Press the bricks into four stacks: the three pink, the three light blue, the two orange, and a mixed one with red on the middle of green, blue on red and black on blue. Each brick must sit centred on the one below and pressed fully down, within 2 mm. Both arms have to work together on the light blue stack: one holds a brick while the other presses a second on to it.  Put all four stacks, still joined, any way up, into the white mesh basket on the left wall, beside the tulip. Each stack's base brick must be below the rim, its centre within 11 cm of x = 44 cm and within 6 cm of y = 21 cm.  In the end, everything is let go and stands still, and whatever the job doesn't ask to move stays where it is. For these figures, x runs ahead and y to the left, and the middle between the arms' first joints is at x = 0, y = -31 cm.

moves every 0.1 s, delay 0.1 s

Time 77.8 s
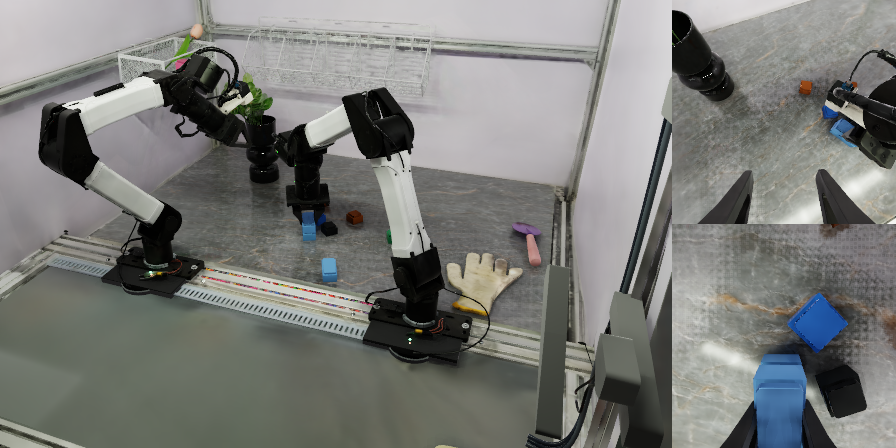C530 R485681559498597525599499510031 L445633573549571551571501430050

R501502498 L513520496500502500500
R501502498 L512519495500502500500
R501502498 L507513499
R501502498 L506512500500500499500
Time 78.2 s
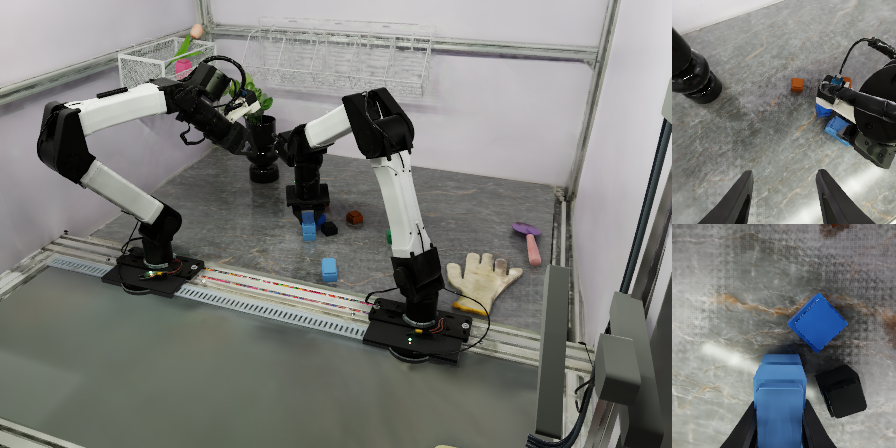C530 R485682559498597525599499510031 L449637571551571549568501427050

R501502498 L505511500
R501502498 L505513499500500500500
R501502498 L505513498499500500500
R501502498 L505513498499500500500
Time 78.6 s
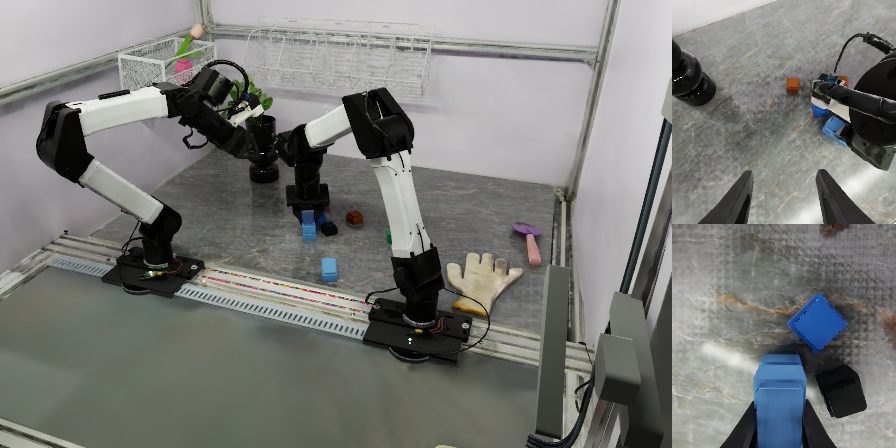C530 R485682559498597525599499510031 L450639570552570548566501425050

R501502498 L505513499
R501502498 L504513499499500500500
R501502498 L502511500
R501502498 L501509501
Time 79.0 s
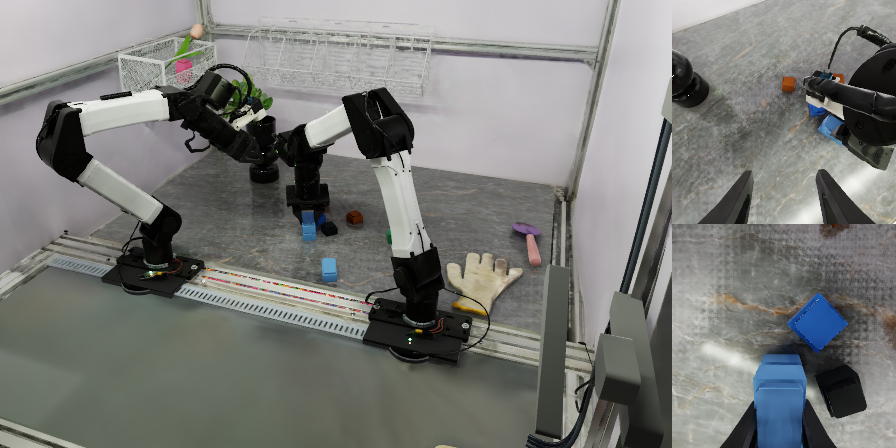C530 R485682559498597525599499510031 L452641570553571547565501424050

R501502498 L500507501
R501502498 L500507501
R501502498 L500508501
R501502498 L500508501
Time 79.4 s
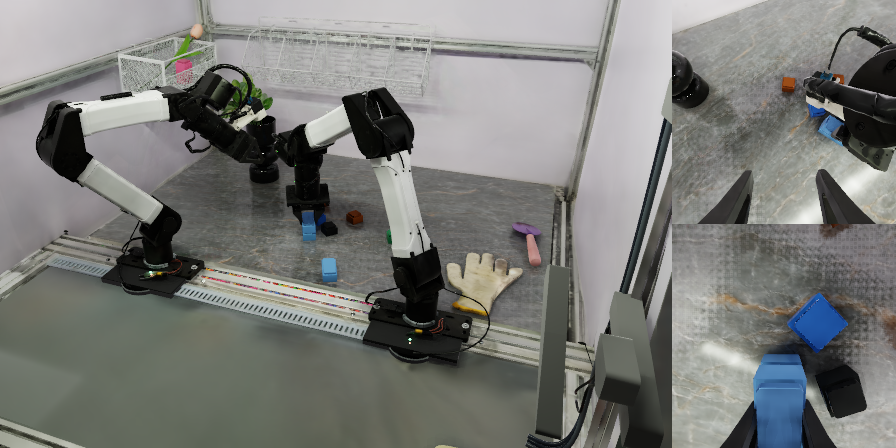C530 R485682559498597525599499510031 L452641570554570547565501424050

R501502498 L500507500
R501502498 L500504501
R501502498
R501502498
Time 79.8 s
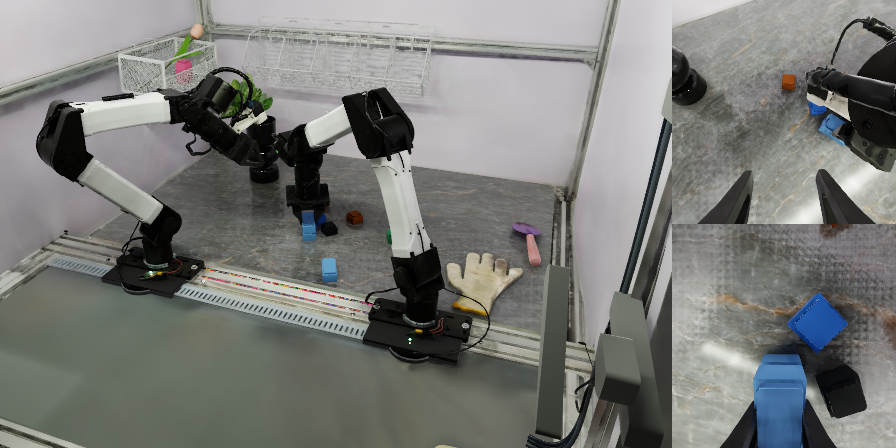C530 R485682559498597525599499510031 L452643570553571546565500424050

R501502498
R501502498
R501502498
R501505498496500499490
R501508498493500497490
R502511497491500496490
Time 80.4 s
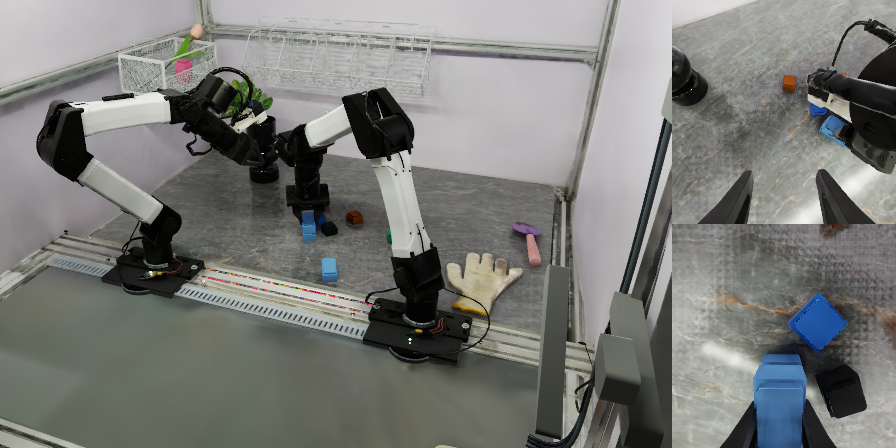C530 R485682559498597525599499510031 L452643570553571547566500425050

R502514495490500496490
R503516493493500498490
R504518491496499500490
R505519491498499501490
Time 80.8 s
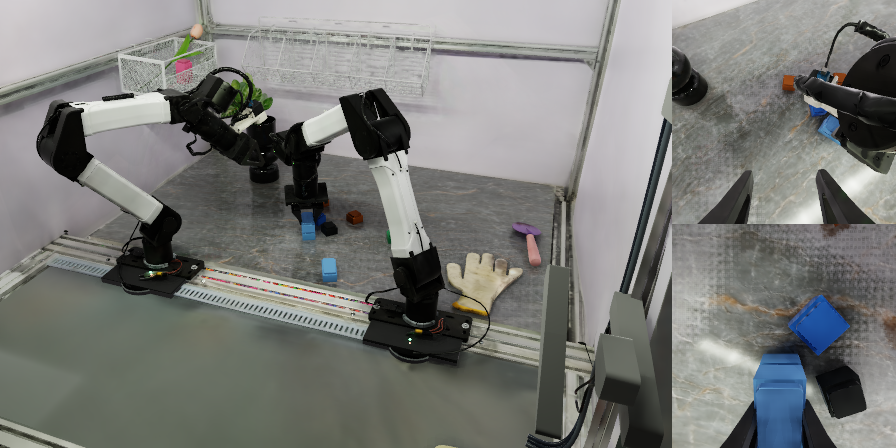C530 R484682559500597523599498510031 L452643570553571547566500425050

R505519491499500502490
R504515492496500500490
R505516492491500497490
R505516492491500496490
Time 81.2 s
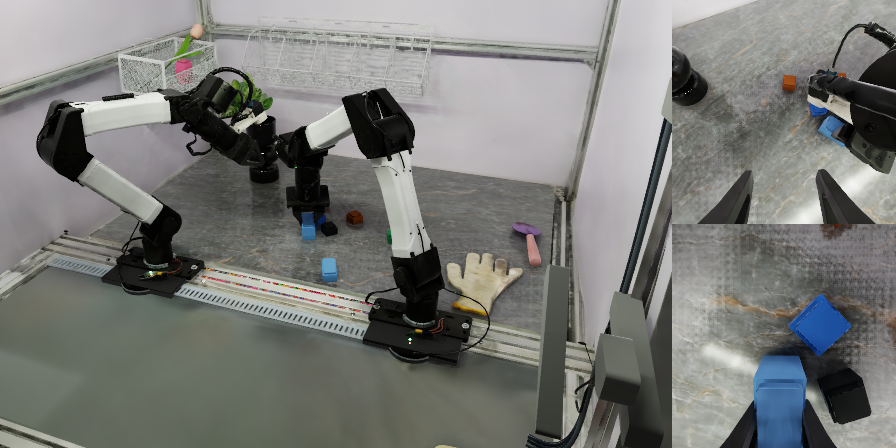C530 R485682559497596526599500510031 L452643570553571547566500425050

R504516492491499496490
R502508494495499498490
R501500498498500500490
R501500498
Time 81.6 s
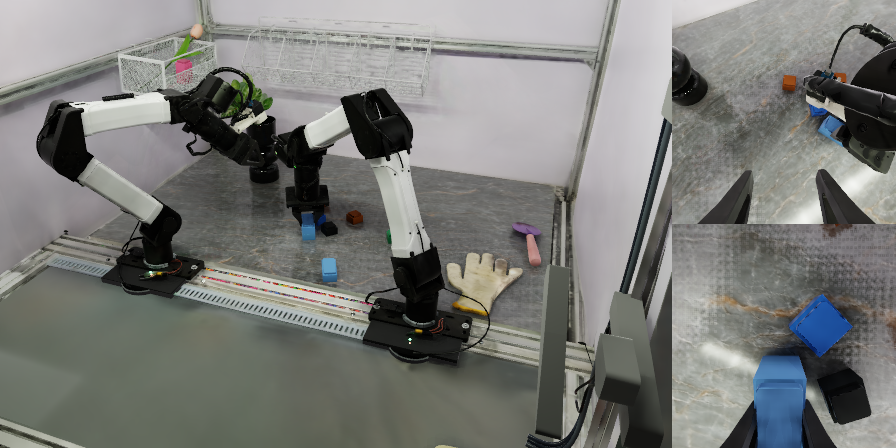C530 R485683559498597525599500510031 L452643570553571547566500425050

R501500498
R501501498
R501501498
R501501498
R501501498
R501501497
R501501497
R501500497
R500500498
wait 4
R500500500500500500523
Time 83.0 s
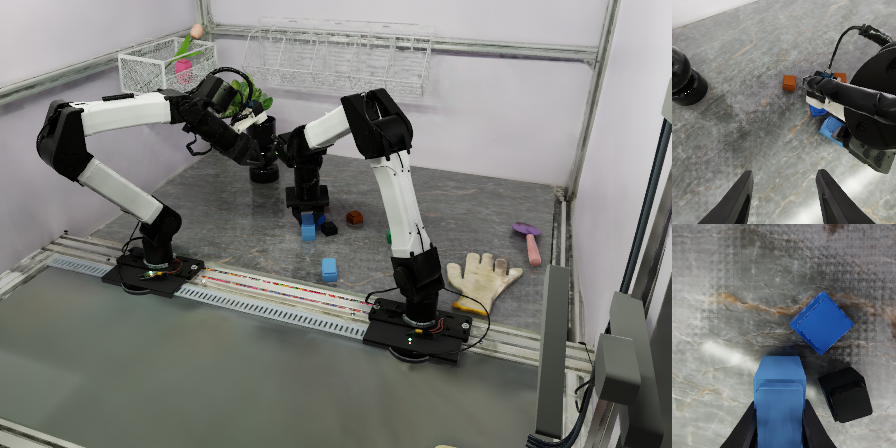C530 R484683559498597524599500511031 L452643570553571547566500425050

R500500500500500500523
R500499501501500500517
R499495505504500501500
R498494506504500502500
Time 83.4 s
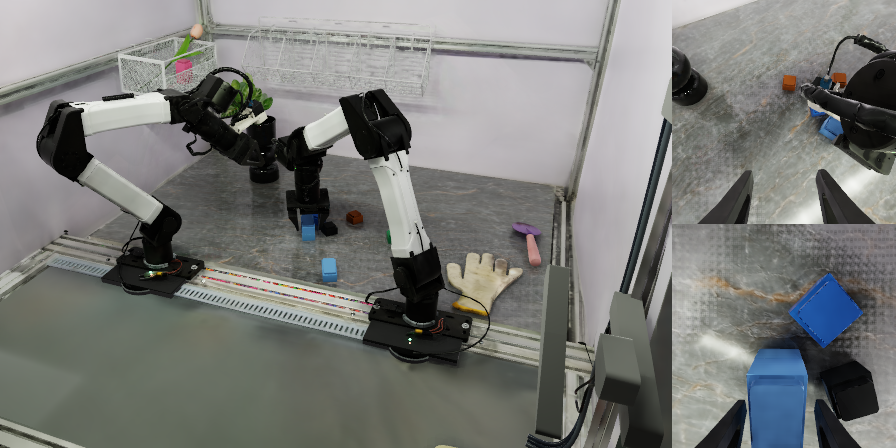C530 R485684557499598519599499511052 L452643570553571547566500425050

R498494506504500502500
R499480506504500501500
R499467504503500501500
R500452504503500501500
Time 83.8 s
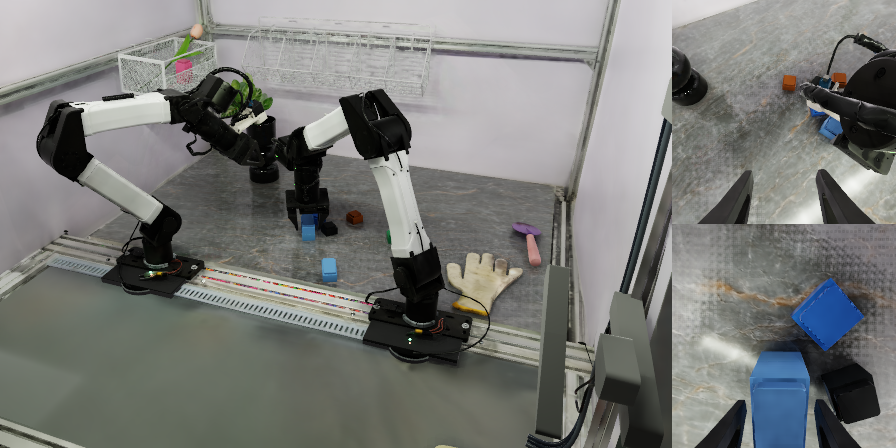C530 R485684557498598520599500511052 L452643570553571547566500425050

R500441505504500501500
R501439502503500501500
R514446496502501499500
R526454491
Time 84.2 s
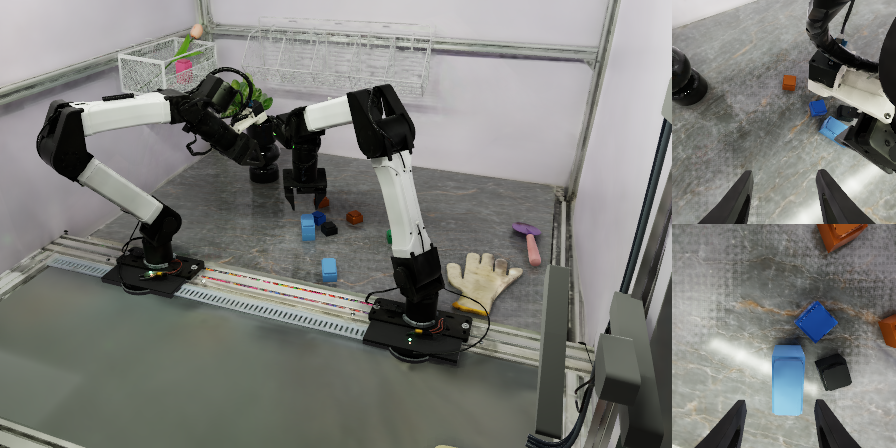C530 R483669560495597523599502511052 L452643570553571547566500425050

R534459488500502497500
R541468488502502498500 L505503493498497502500
R544478487503502498500 L511507487496493504500
R548488485503501498500 L515509482495490506500
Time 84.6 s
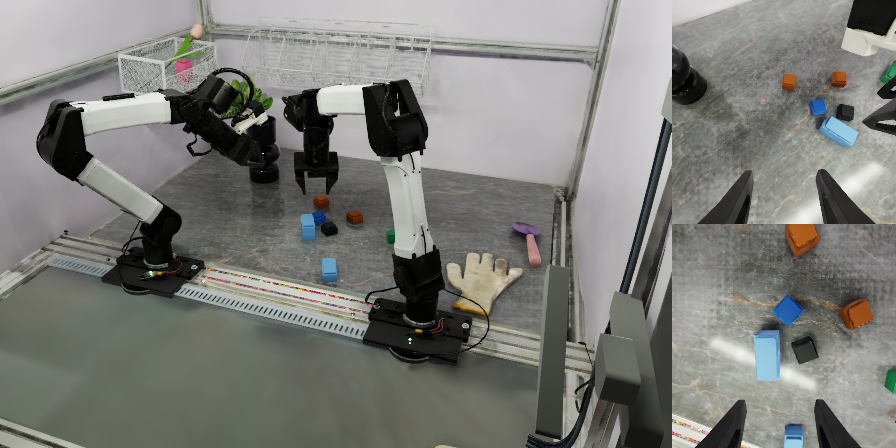C530 R492659557496597524600502508052 L453644568552572546566501424050

R535493490503500498500 L508503490497489504500
R533495493504500498500 L507498494497485503500
R533494494505500499500 L510496493497482502500
R541495492505500499500 L516499487495481504500
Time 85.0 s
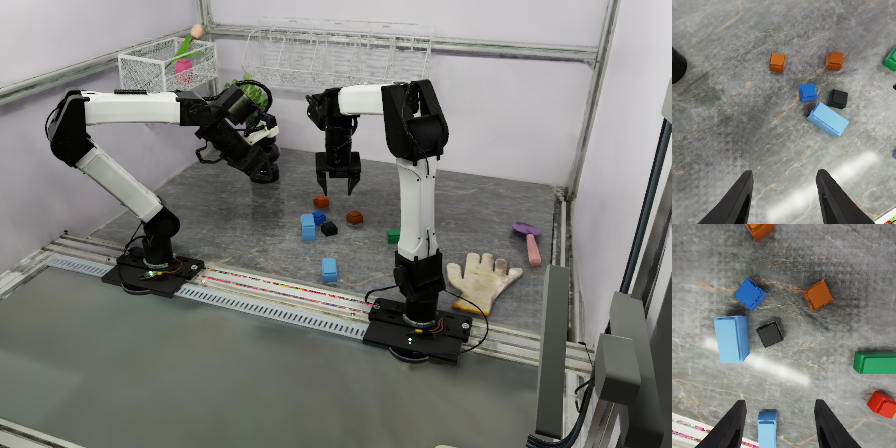C530 R506659551499597524600500505052 L459649561542579544570502429050

R532492496505501500500 L511500490496484502500
R531492496506500500500 L508500491496482502500
R531494495505499500500 L509500489495482502500
R539497491504499500500 L515501485494482504500
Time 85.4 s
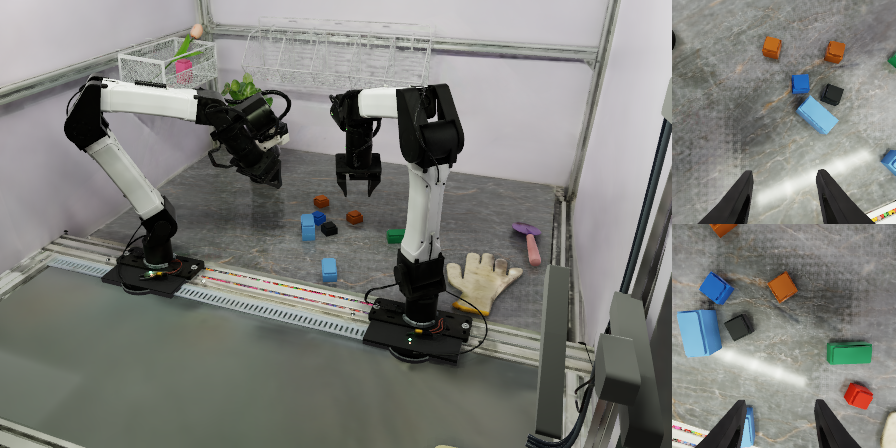C530 R516658549500596526600500502052 L463652556534584543577502436050

R530494495504499500500 L512501489495485503500
R528494494505498501500 L510502488495484503500
R529496493504498501500 L511503485494483503500
R535498490504499501500 L515504481493482504500
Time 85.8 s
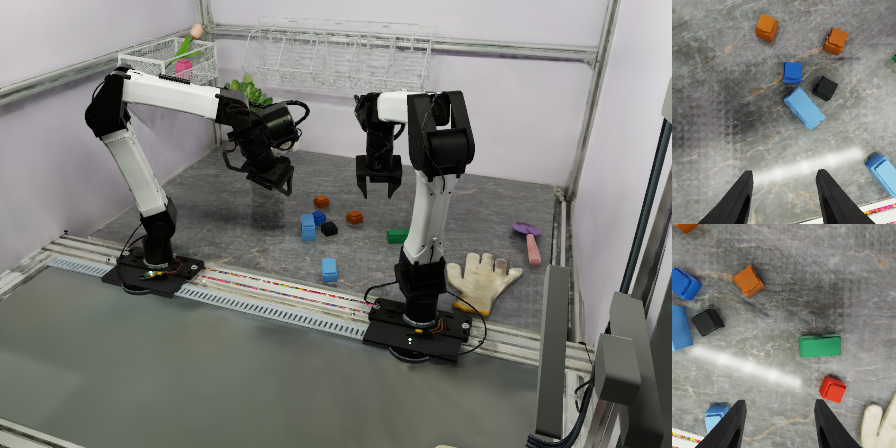C530 R528657546501596529600499499052 L469654550525588540584501445050

R537496491504499500500 L519508476491481504500
R534496492505498500500 L519510474490479505500
R525497495504497500500 L514508478490482504500
R519502496503496501500 L515509475489482504500
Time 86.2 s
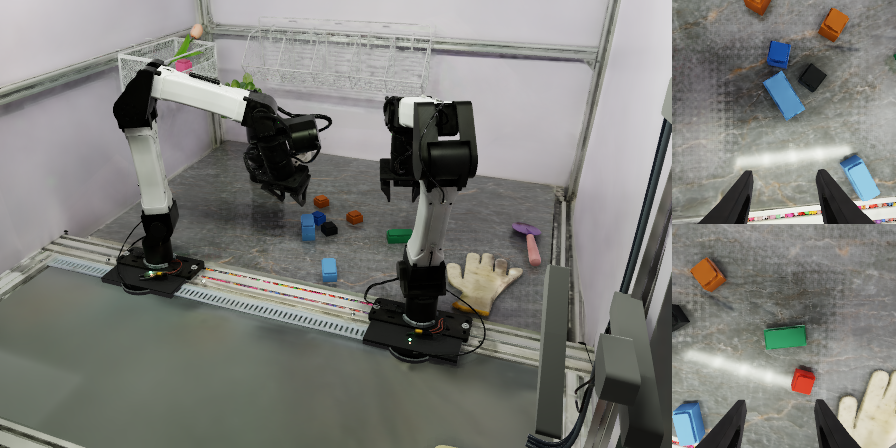C530 R541657542503595531600498494052 L477658542515592535591501458050

R513506498503496501500 L515510473487481504500
R509508499503496501500 L514509474489483504500
R504503501504497501500 L515512471487483504500
R499498504504497501500 L515512470486482504500
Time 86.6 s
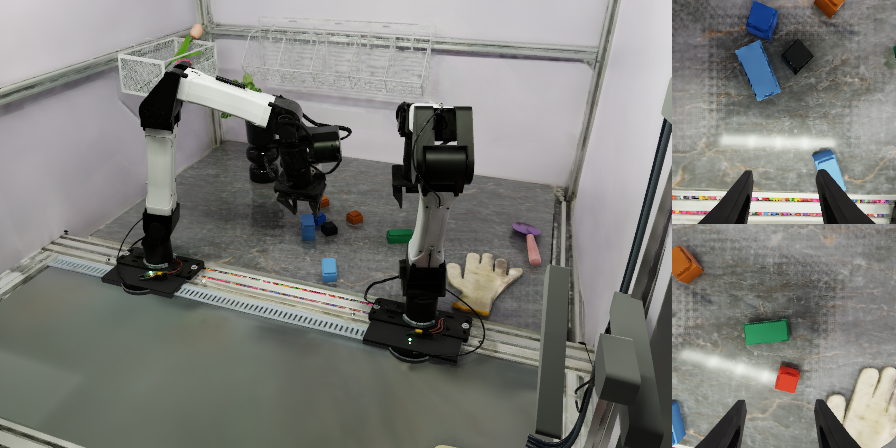C530 R547660540503595530600498495052 L484662534509596527596499473050

R498495505504497501500 L514509473488484504500
R498496504503498501500 L515511471487484504500
R498496504503498501500 L515512469486483504500
R498496503503498501500 L513511472488485504500
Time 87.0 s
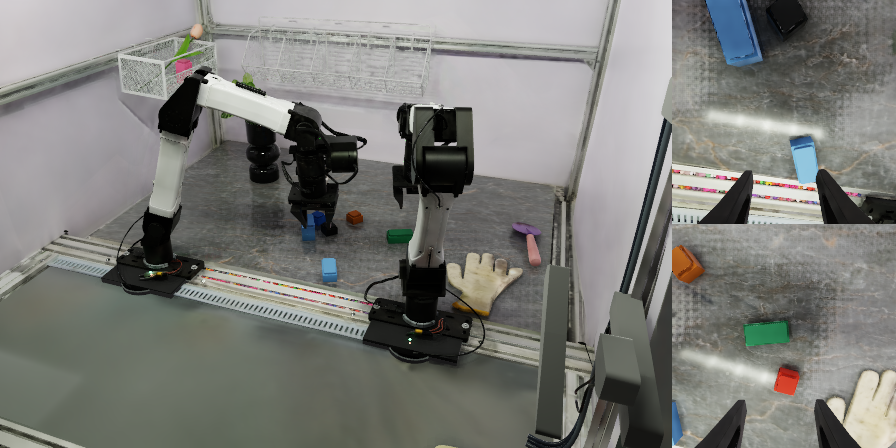C530 R547660540502595531600499496052 L491666526505599516599497487050

R499496503503499501500 L511514475489486504500
R499497502 L506515479491488504500
L506515482492490503500
L506513485493492502500
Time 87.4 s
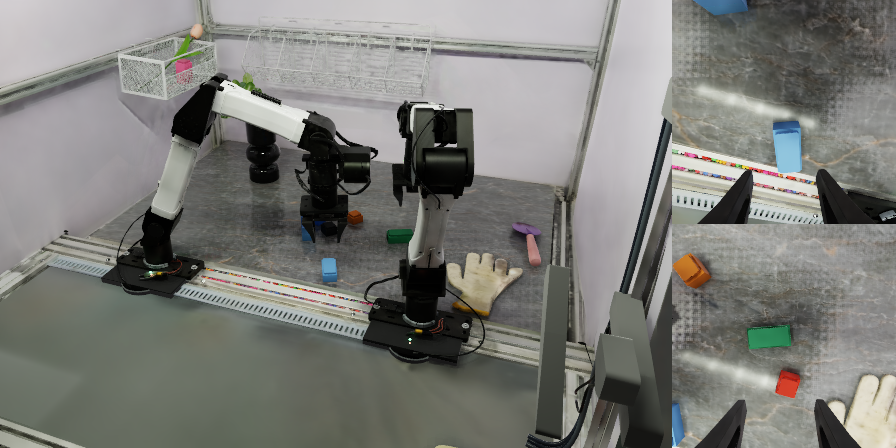C530 R546659541501594534600500497052 L496671519502600506600498500050

L506508488495494501500
L504508492497496501500
L502508494498497501500
L500510496499498502500
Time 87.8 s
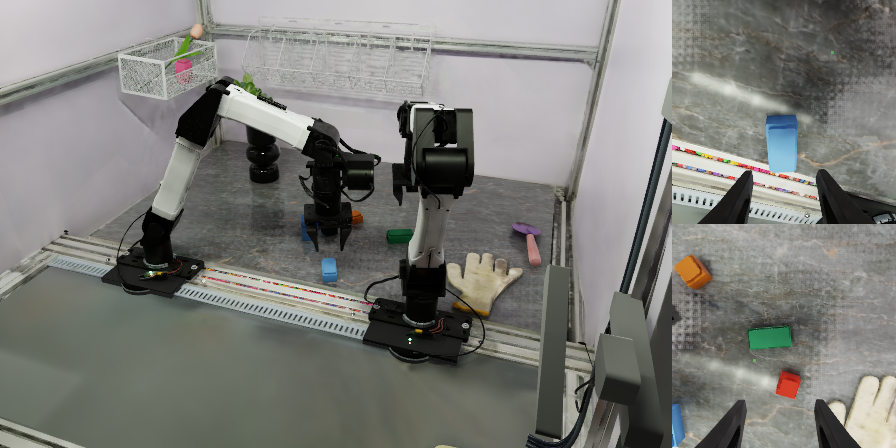C530 R546659541501594534600500498052 L498674516502600502600498505050

L498512496499498503500
L496515497499499504500
L494516497499499504500
L493514497499499504500
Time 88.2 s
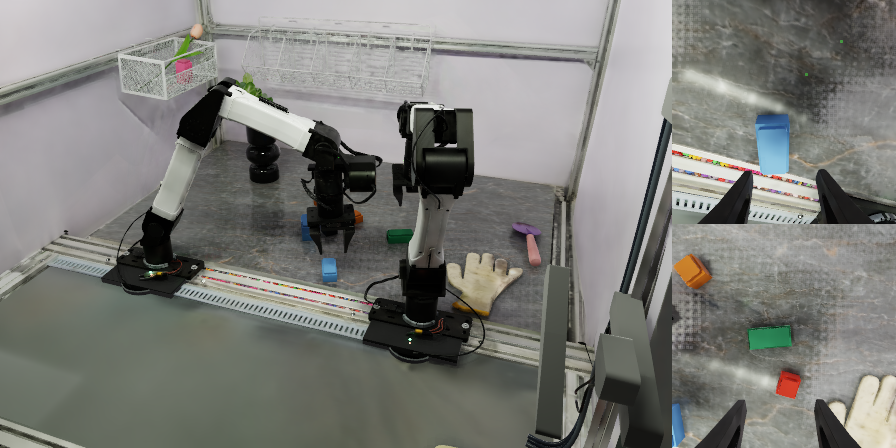C530 R546659541501594534600500498052 L499676516504600501600496507050

L493511497499499504500
L494508498500499504500
L494506498500500505500
L493507498500500505500
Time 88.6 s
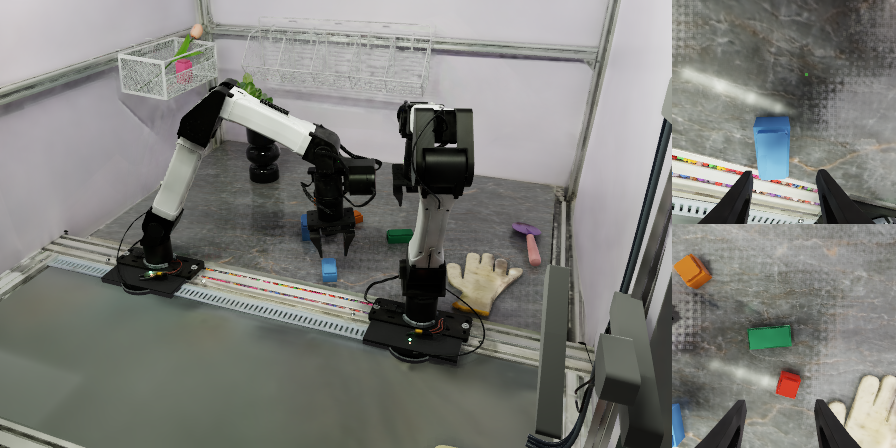C530 R546659541501594534600500498052 L500677515504600500600496507050

L493506498500500505500
L493504499500500504500
L494501499500500503500
L496500500
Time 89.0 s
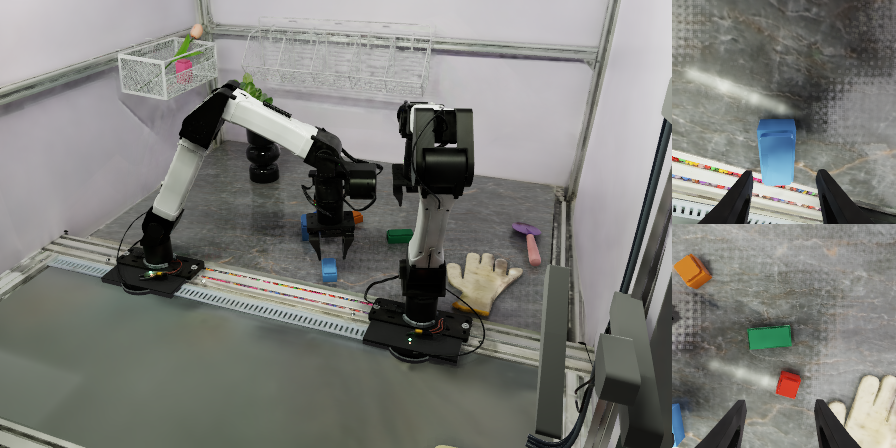C530 R546659541501594534600500498052 L498678515502600500600498507050

L498499500
hold
hold
hold
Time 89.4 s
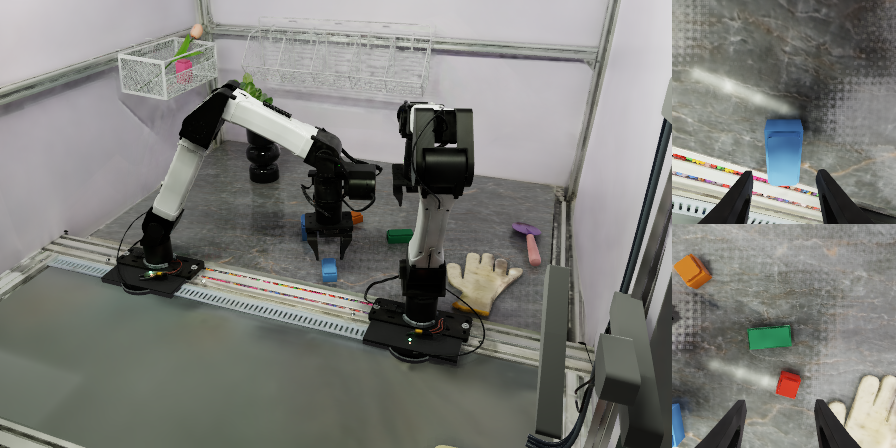C530 R546659541501594534600500498052 L497678515500600500600500507050

L502499500
L502499500
L502499500
L502499500
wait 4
L500509502
L500518504
L499525504
L497530504
L497523503
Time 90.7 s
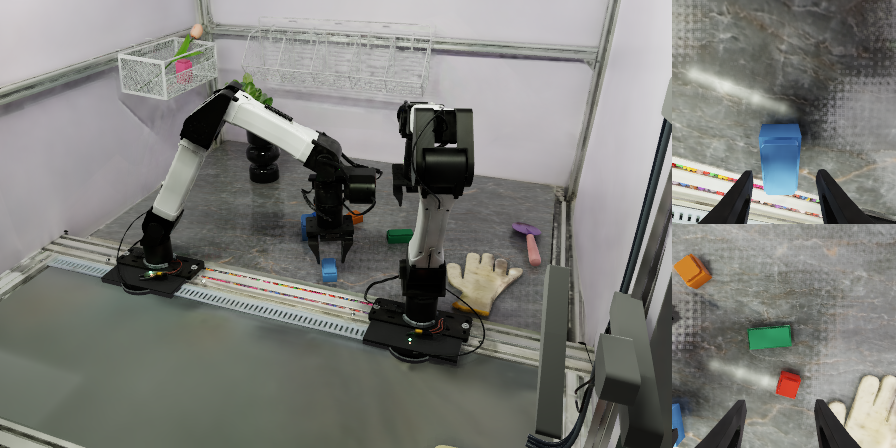C530 R546659541501594534600500498052 L498682515500600500600500507050

L499513502
L500506502
L499504502
L497504502
